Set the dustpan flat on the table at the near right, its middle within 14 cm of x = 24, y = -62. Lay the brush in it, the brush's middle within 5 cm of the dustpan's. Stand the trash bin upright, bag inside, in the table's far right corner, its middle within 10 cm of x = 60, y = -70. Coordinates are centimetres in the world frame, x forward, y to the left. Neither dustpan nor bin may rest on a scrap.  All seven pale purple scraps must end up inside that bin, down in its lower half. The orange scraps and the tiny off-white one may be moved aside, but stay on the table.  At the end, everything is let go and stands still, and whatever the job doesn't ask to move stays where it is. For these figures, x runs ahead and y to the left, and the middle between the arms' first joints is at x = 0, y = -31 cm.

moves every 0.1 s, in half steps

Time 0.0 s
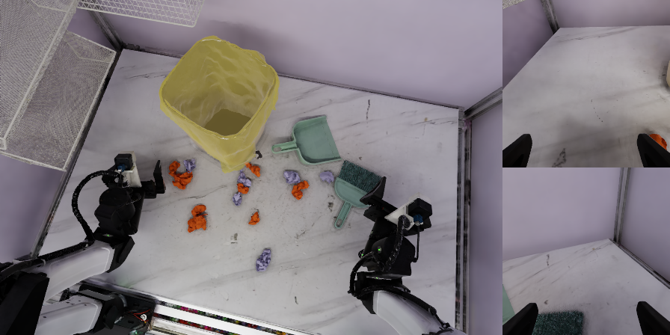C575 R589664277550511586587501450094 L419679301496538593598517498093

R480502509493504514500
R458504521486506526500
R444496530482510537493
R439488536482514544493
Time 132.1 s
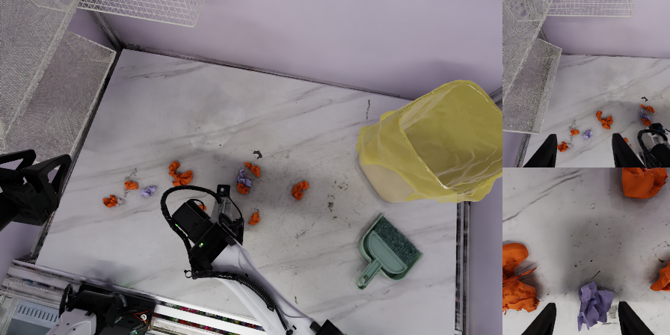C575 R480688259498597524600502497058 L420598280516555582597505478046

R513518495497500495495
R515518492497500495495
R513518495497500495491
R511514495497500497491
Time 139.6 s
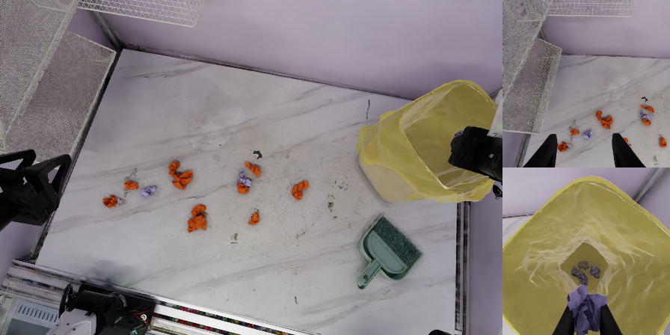C575 R598623293520583553595497470021 L420598280516555582597505478047

R524560548493492506500
R518560547493494506500
R515558546495494505500
R515560544497496505500
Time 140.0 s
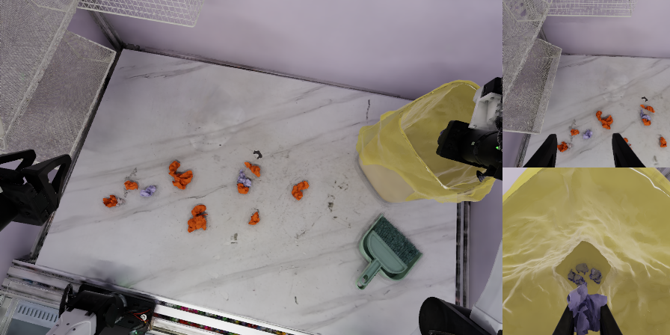C575 R601635300517587546596497471021 L420598280516555582597505478047

R513566536496496507500
R510570522490496509500
R505580513484496510500
R502586501480496511500
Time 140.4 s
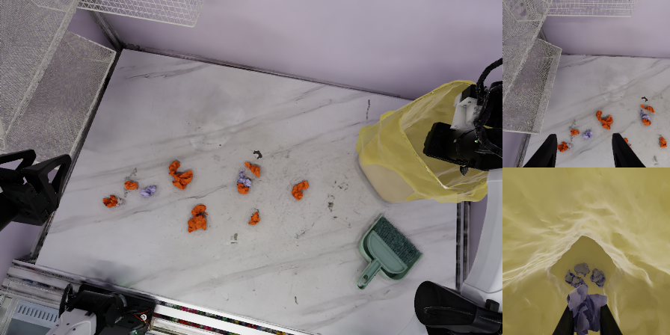C575 R601648302514592538596497472021 L420598280516555582597505478047

R500582492479496514500
R500578490483498513500
R500588490484498512500
R502596493486498510500
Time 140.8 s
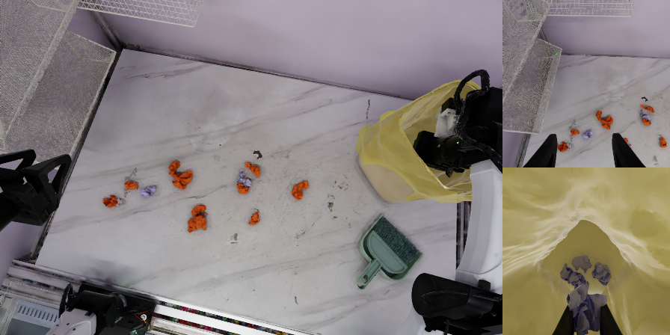C575 R600661299510596526596498472021 L420598280516555582597505478047

R505586505494498508500
R508556515
R509548518507498504500
R511542520511498503500
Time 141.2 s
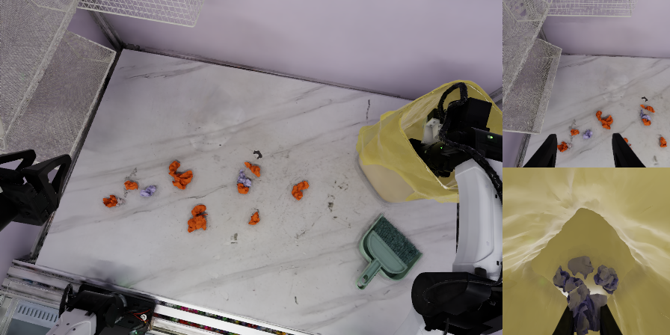C575 R600672299509597522596498472021 L420598280516555582597505478047

R509538520511498501500
R509516520513498501500
R512500524516498500500
R509500520515498501500
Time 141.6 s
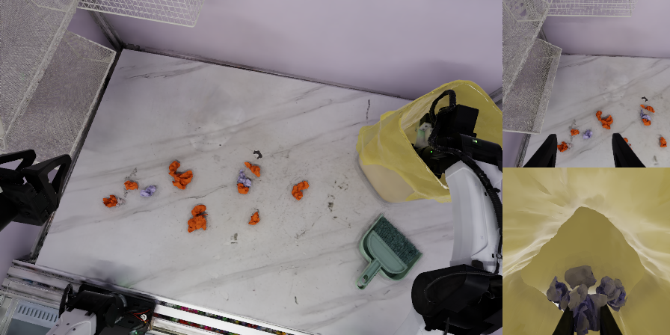C575 R601678300509597523596498472021 L420598280516555582597505478047

R508500515513498501500
R508494517515498501500
R509492518515498501500
R508488517515498501500
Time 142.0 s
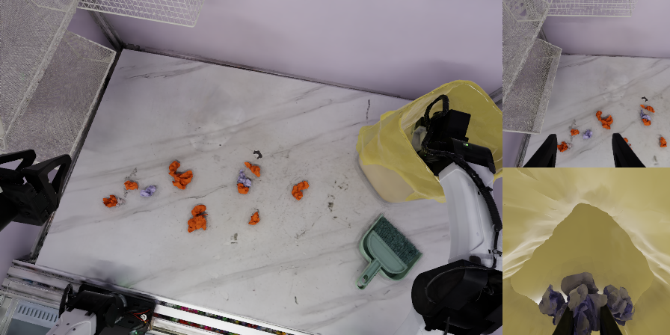C575 R601683300509597524596498473021 L420598280516555582597505478047

R509480518515498501500
R508476515513498501500
R507472513513498501500
R507472511511498503521
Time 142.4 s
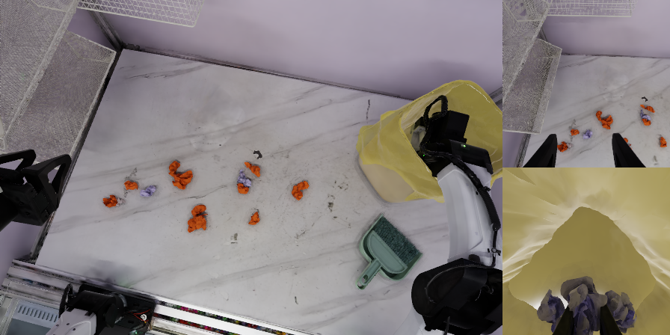C575 R601684301510596525596497473025 L420598280516555582597505478047

R506472509511498503521
R506468509511498503513
R506470509511498501500
R504474507508500500500
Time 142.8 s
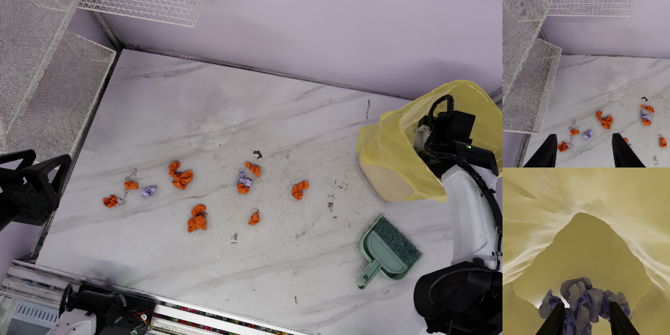C575 R602681301509595529596499473041 L420598280516555582597505478047

R499484504
hold
R498506499
R498508499
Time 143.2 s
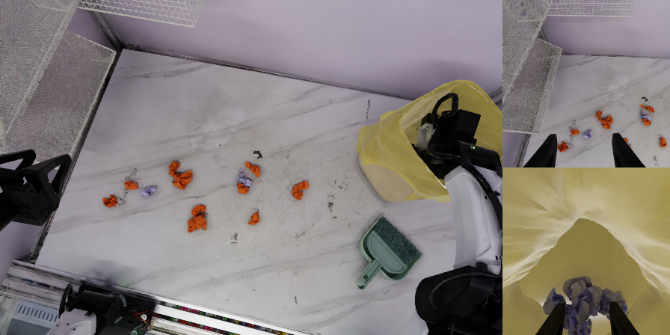C575 R602679302509595531596500473041 L420598280516555582597505478047

R498506500
R498506500
R498504500
R500504500
R500504500
R500504500
R500504500
R500504500
R500504500
R500504500
R498470492492500502500
R497436486487500505500
R497400488493498504500
R496392483496498501500
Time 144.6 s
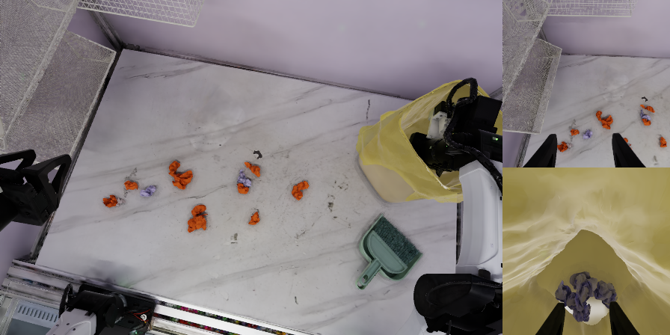C575 R603666304509594533596500473041 L420598280516555582597505478047

R493400479502498500500
R497394488512498497500
R499380494521498493500
R500356498533498490500
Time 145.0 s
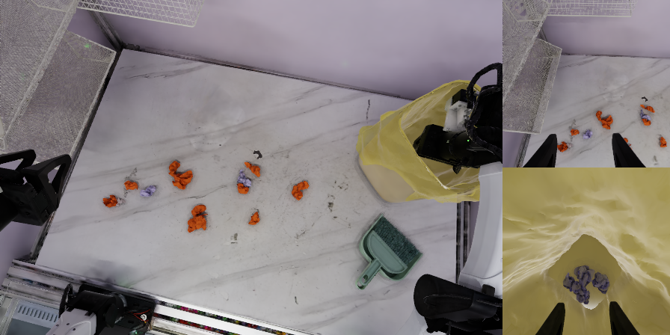C575 R602652303511592538596500473041 L420598280516555582597505478047

R494336475534498489500
R487324456534498487500
R471332441533498490500
R458358432527498491500
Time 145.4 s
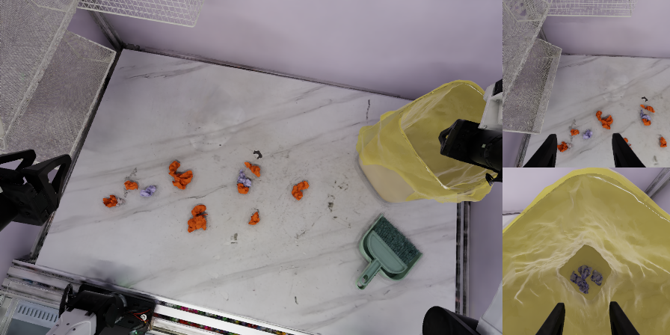C575 R600626297516583553596499473041 L420598280516555582597505478047

R439408447517500496500
R429442470512500497500
R414474493506500500500
R414494501
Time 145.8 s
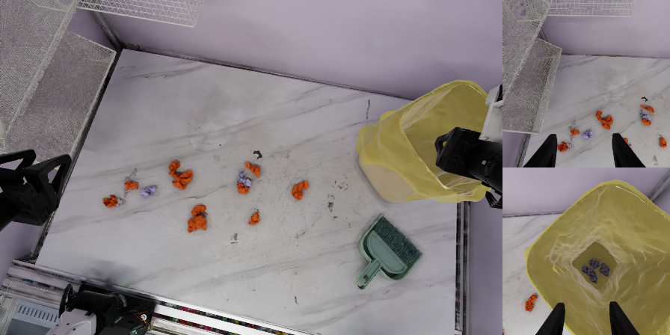C575 R587618291515581557597500476041 L420598280516555582597505478047

R420502501504506501505
R424498500508508500505
R424494502512508499500
R427492506515508501500
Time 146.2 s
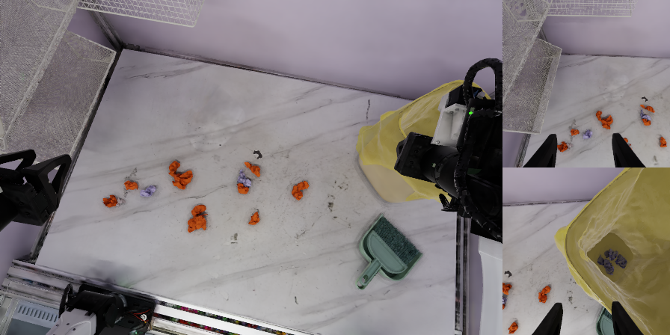C575 R573622290513583555597500477046 L420598280516555582597505478047

R430500507511508501500
R432508509506508500500
R434518508502508501500
R434530506500508502500
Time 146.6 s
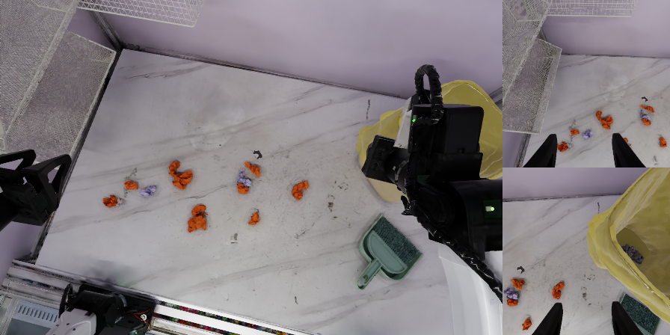C575 R560625290512583554597501477046 L420598280516555582597505478047

R438542507498510500506
R438548509496510501506
R439550511496508501500
R437558513494508501500
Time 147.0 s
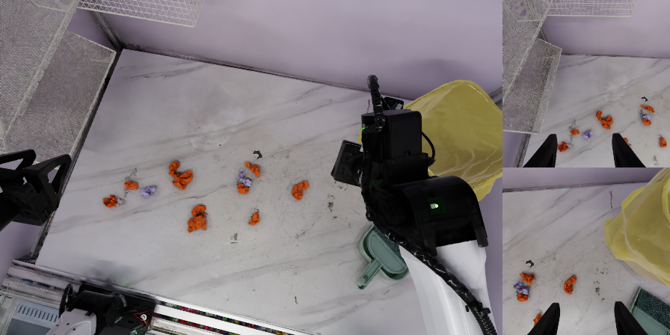C575 R549630289511585552597501477051 L420598280516555582597505478047

R437570513492508500500
R435570514492508500500
R435568512492508500500
R434566510492508502500
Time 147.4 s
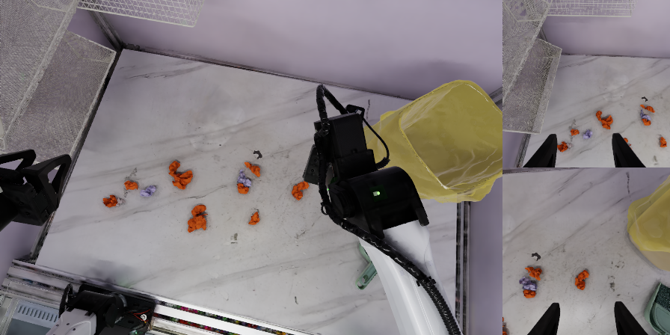C575 R537640290510588547597501476051 L420598280516555582597505478047

R436566510492506500505
R434566508492506500505
R434566508492506500505
R433564511492506500500
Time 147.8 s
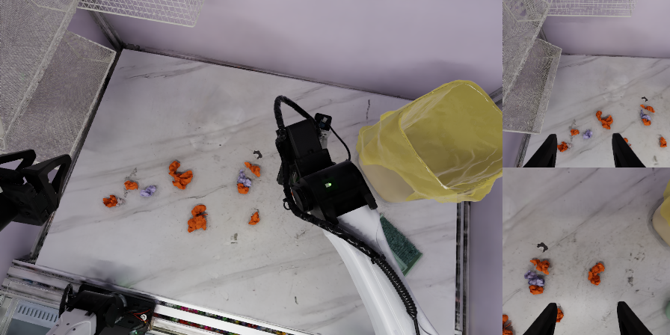C575 R526650289510591541597500476057 L420598280516555582597505478047

R433556512494506501500
R431550513494506501500
R432550509494506501500
R431554505492506502500
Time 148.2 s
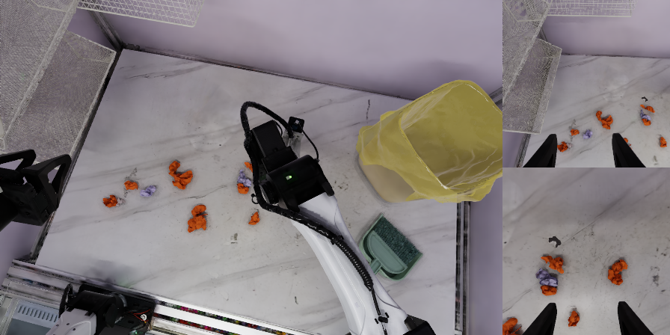C575 R515658291509592537597501476057 L420598280516555582597505478047

R432560500490506500500
R432560498488506501500
R434558498488504501505
R443552494488504501505
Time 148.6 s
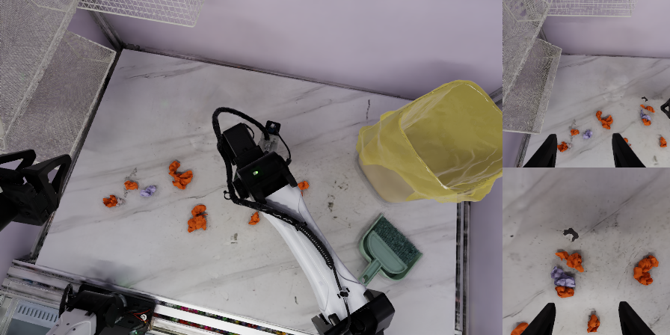C575 R504666292508594534597501475060 L420598280516555582597505478047

R454546491490504500500
R473532490492504500500
R477528491492504500500
R478526495494502500500
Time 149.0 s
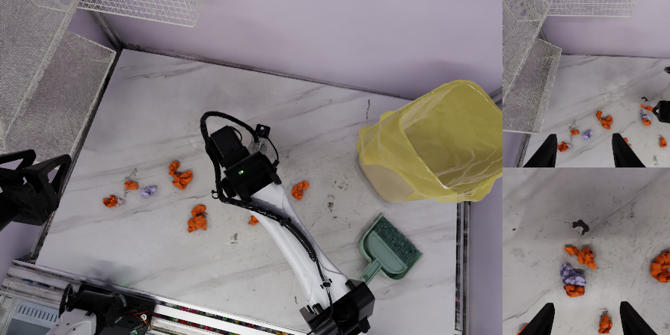C575 R499670292507595531597501474062 L420598280516555582597505478047

R476526496494502500500
R477530491491500498500
R479530491491500498500
R483528490493502498500
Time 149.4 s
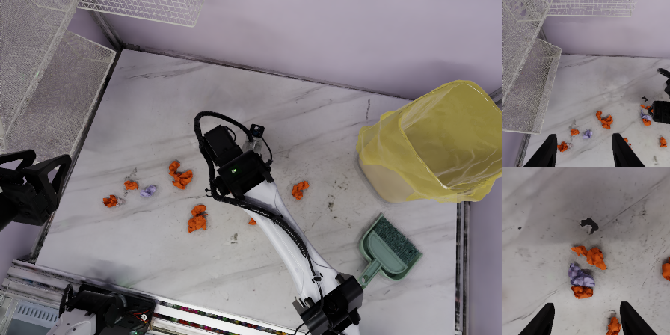C575 R496672292507595530597501474062 L420598280516555582597505478047

R485528487493502498500
R483526490493502498500
R486522493493500498500
R490520494493500498500
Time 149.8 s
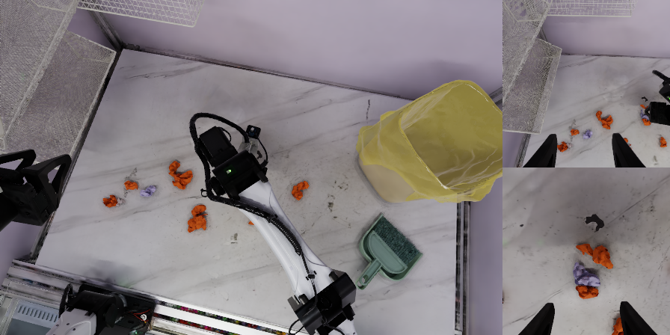C575 R494673292506595530597502474062 L420598280516555582597505478047

R498518490493500498500
R500516490495502497500
R500516490
R500516490
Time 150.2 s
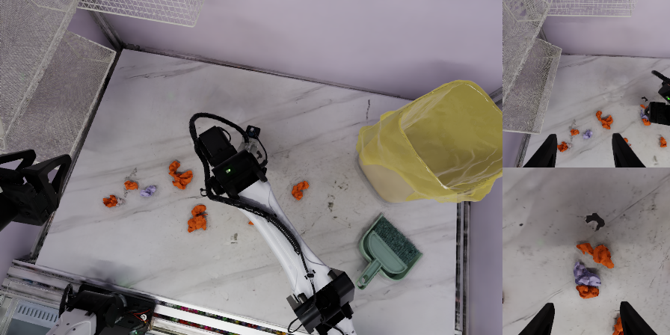C575 R494674292506596529596502474062 L420598280516555582597505478047

R500516492
R500514494
R500512494
R503512495
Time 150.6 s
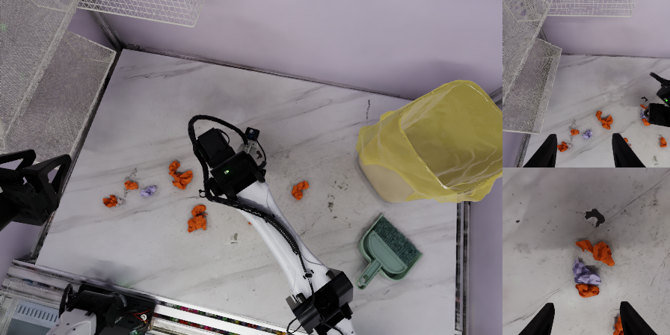C575 R493675291507596528596501473062 L420598280516555582597505478047

R502508500
R502504500
hold
hold
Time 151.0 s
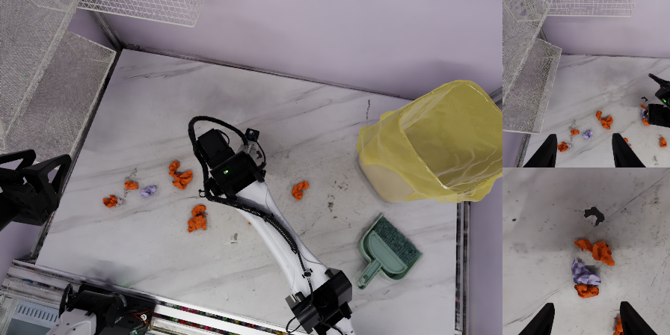C575 R493676291507596527596500473062 L420598280516555582597505478047

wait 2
R503528503
R502556508
R501562512
R494540524509498504500
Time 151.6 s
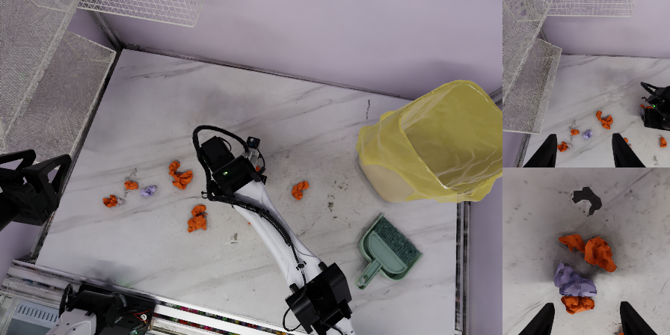C575 R495686289511597523596496474062 L420598280516555582597505478047

R491530531512498507500
R495534528512500505500
R498522523509500504500
R498504523509500504500
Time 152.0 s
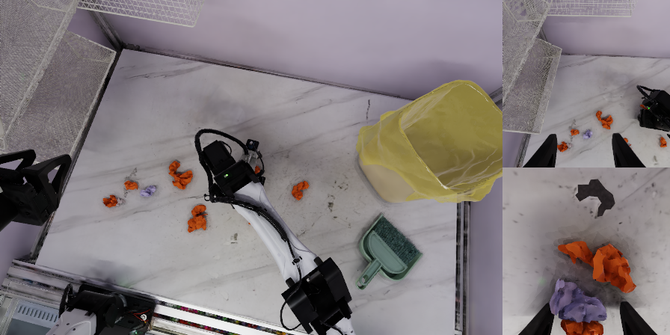C575 R494692290509597524596497474062 L420598280516555582597505478047

R497494521509500504500
R499494519507500502500
R501494514504500501495
R503494514504500501495
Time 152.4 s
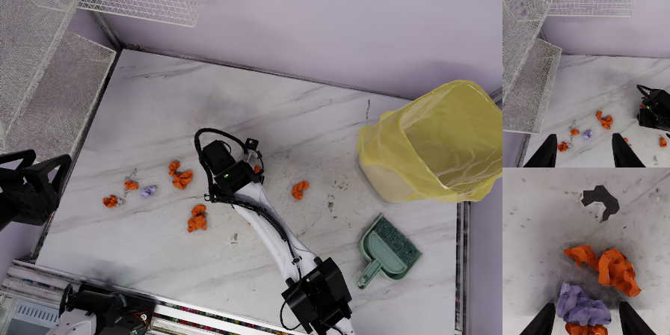C575 R494692291509596526596499474059 L420598280516555582597505478047

R501494512504500501491
R500494510504498501491
R500494506502498501491
R501494504502498500491
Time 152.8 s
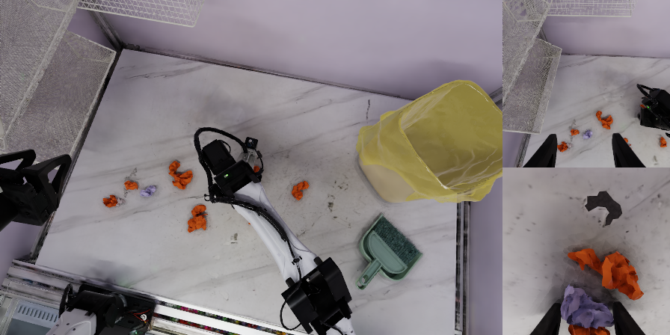C575 R493692292508596528597499474046 L420598280516555582597505478047

R500496502500500500491
R502496501500500500491
R500496502500500500491
R500496502500500500491
